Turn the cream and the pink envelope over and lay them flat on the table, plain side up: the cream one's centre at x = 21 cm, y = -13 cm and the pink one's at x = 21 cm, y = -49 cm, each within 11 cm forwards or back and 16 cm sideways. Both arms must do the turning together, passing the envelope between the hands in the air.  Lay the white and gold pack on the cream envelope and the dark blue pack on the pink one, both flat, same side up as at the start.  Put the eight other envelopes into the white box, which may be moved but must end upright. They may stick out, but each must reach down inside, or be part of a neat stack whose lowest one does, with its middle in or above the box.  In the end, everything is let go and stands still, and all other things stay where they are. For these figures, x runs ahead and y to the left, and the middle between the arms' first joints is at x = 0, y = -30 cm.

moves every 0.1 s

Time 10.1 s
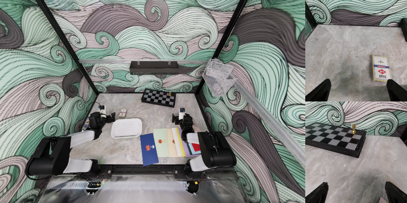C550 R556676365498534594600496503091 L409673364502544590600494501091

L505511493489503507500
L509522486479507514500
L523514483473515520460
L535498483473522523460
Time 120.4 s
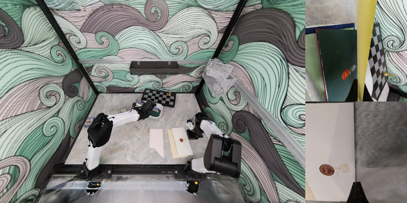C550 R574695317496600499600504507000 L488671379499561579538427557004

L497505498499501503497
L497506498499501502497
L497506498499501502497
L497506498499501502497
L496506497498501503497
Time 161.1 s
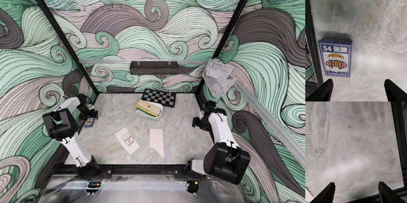C550 R585669327508599512593497463069 L371683358498600496599503517084

L452500501504510500500
L478499504503507500500
L495498509503507500500
L503499510502506499500
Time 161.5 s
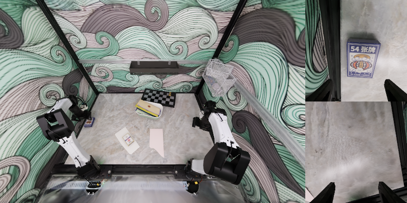C550 R585669327508599512593497463069 L358684356498600498599502513084

L503500509502505499500
L504500509502504499500
L504500509502503499500
L504499508502503499500
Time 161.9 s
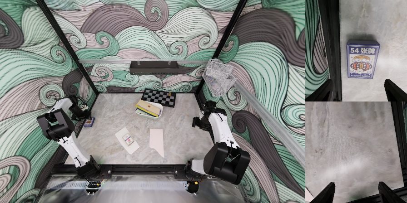C550 R585669327508599512593497463069 L358684357498600498599502511084

L503499506
L502500503
L502500502
L501500501
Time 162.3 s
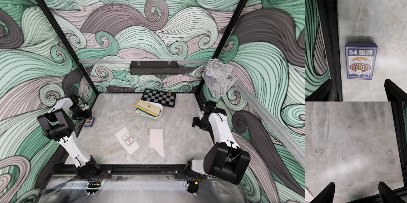C550 R585669327508599512593497463069 L358683357498600499600502509084

L501501501
hold
hold
hold
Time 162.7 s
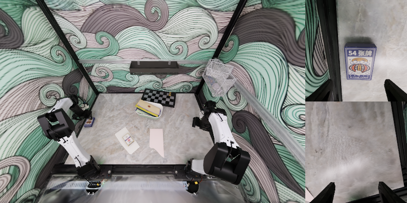C550 R585669327508599512593497463069 L358683358498600500600502509084

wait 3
L497510505502501501500
L494519511505504503500
L497528506503503502492
L501533499500502500492
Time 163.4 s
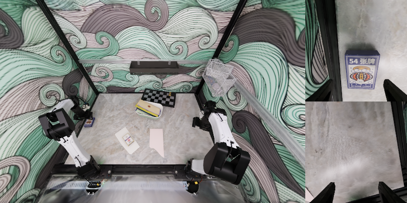C550 R585669327508599512593497463069 L358689359497600502600503507079

L502530496499501500495
L503526496499500500500
L502518497
L502512497499500500500
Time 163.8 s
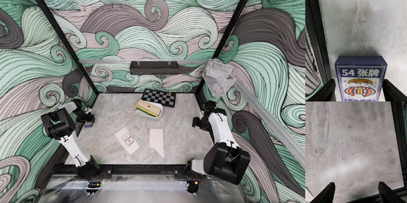C550 R585669327508599512593497463069 L358696358498600501600502507077

L501507498
L501504498
L502503496498500499468
L503502495498500499468
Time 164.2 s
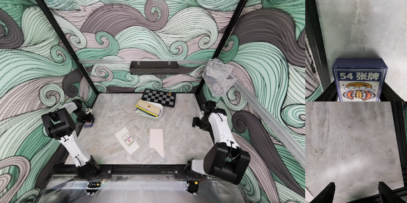C550 R585669327508599512593497463069 L358697358498600501600502507061

L508493491496500498482
L512484486494499497484
L517470486494496497484
L521457488495493498484
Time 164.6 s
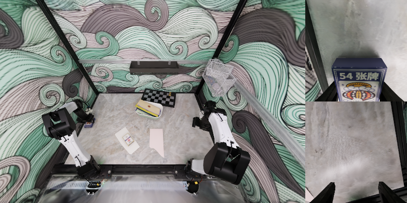C550 R585669327508599512593497463069 L361696356501600496600499507061

L538449490497493499490
L553443492499493501490
L571441490501494502490
L583447485500495502490
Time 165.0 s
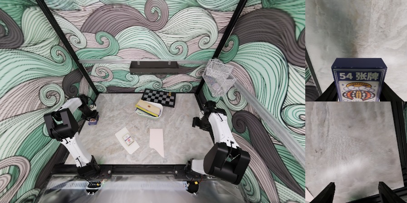C550 R585669327508599512593497463069 L378683357500600496600500509061

L586457480499495501490
L585464479499494501490
L583471478499493501490
L583474477500492501490
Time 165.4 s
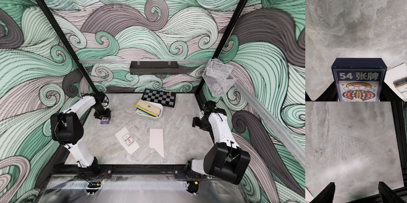C550 R585669327508599512593497463069 L405675354499600495600501506061

L583476478501492501490
L583476480502492501490
L582482477502492501490
L581486476502492502490
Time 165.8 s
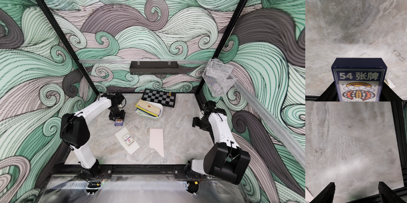C550 R585669327508599512593497463069 L439672347498600496600502503061

L581492474502493501490
L581497472502493500490
L584503474504493498490
L587506478506493496490
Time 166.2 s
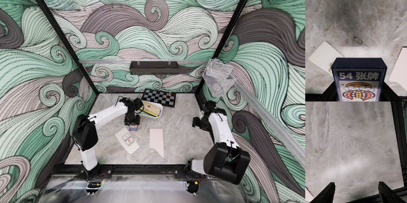C550 R585669327508599512593497463069 L464673338498600497600502501061

L587510476506493495490
L585514473505493495490
L580520467503494496490
L578524464503495496490
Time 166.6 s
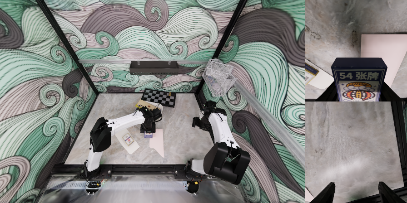C550 R585669327508599512593497463069 L496681324501600500600499499061

L566527468503497496490
L554529473503498496490
L526526486502498499490
L505523496501497501490
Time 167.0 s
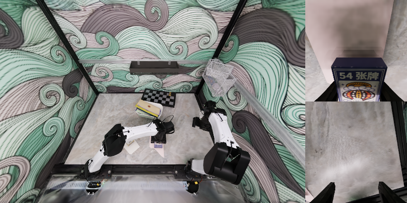C550 R585669327508599512593497463069 L511692312502600499600498495061

L494514505501496502490
L491510505501497502490
L491503507501497502490
L490499508501498502490
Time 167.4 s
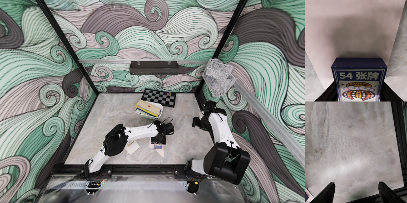C550 R585669327508599512593497463069 L511696311501600499600499496061

L490498507501498503490
L490498507501498503490
L491498507501498502490
L491498507501498502490
L491498506501498502490
L491498505501498503490
L492498504
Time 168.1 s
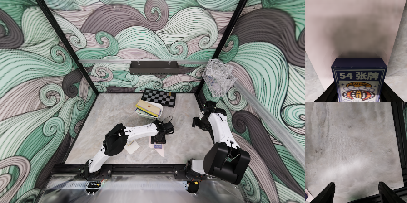C550 R585669327508599512593497463069 L510696312501600499600499497061

L492498503
L495498501
L499498499
L502498497
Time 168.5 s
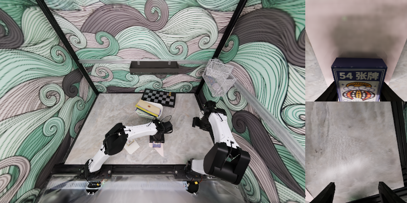C550 R585669327508599512593497463069 L508696314498600499600502499061

L502498497
L502497498
L501498500
L501498500
L501498500
L501498500
L501498500
L501498500
L501498500500500499520
L501498500500501499520
L501498500500500499516
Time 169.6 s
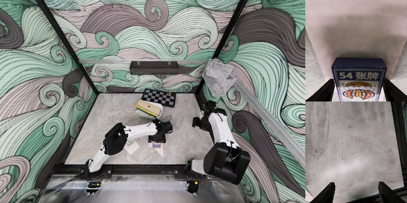C550 R585669327508599512593497463069 L508696314498600499600502499079

L501498500
L501498500
hold
L496493497499501502500
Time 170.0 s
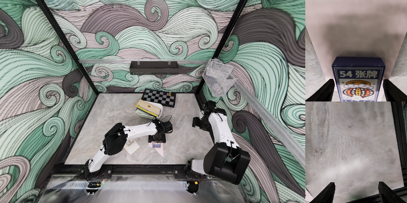C550 R585669327508599512593497463069 L508696314499600500600501499079

L490489494497501504500
L488476493497500504500
L491463494498500503500
L484450491
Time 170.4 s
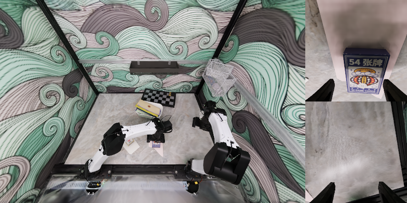C550 R585669327508599512593497463069 L505690313495600498600505499079

L474443486498500502500
L460442479498501502500
L452445476498501503500
L465464482499500501500
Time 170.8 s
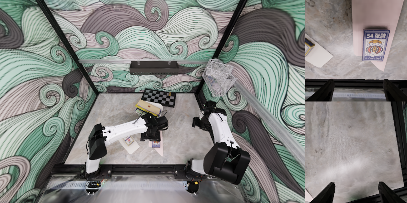C550 R585669327508599512593497463069 L495669308498600499600502499079

L484478491500500498500
L497496498
L500506499
L501508500
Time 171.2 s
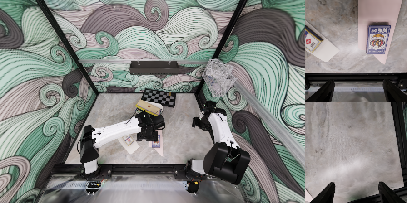C550 R585669327508599512593497463069 L492664306500600500600500499079

L503507500
L503507500
L503506501
L503506501
L503506500
L503506500
L503506500
L502505500
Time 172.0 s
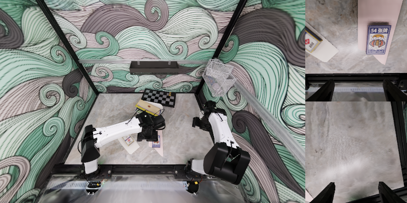C550 R585669327508599512593497463069 L493665306499600500600501499079

L501503500
hold
hold
hold
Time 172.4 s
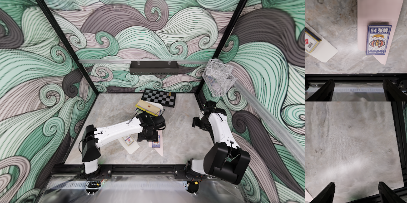C550 R585669327508599512593497463069 L493666306499600499600501499079

hold
hold
hold
hold
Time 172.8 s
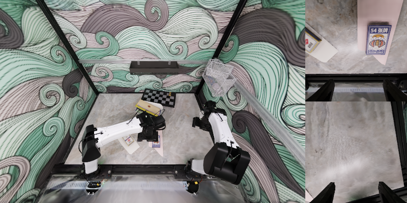C550 R585669327508599512593497463069 L493666306499600499600501499079

hold
hold
hold
hold
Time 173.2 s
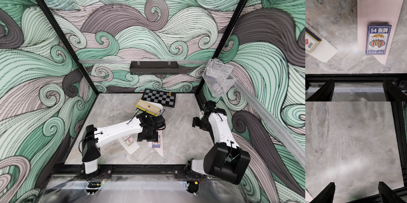C550 R585669327508599512593497463069 L493666306499600499600501499079

done
